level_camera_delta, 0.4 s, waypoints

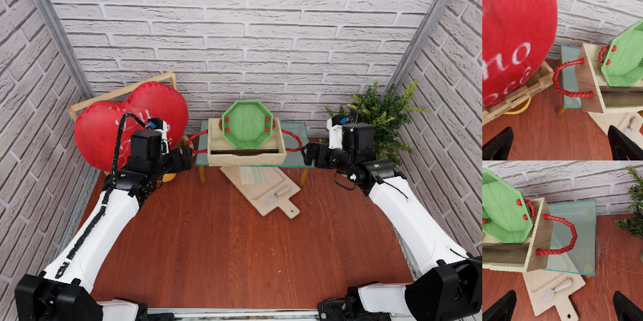R 256 610 543, -25 59 77, 96 23 13, 94. L -173 609 521, 16 53 83, 97 -23 -4, 93. Camera 883, 3 77 63, 100 -4 0

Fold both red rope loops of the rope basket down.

R499503500498500499501 L501504500499500501501
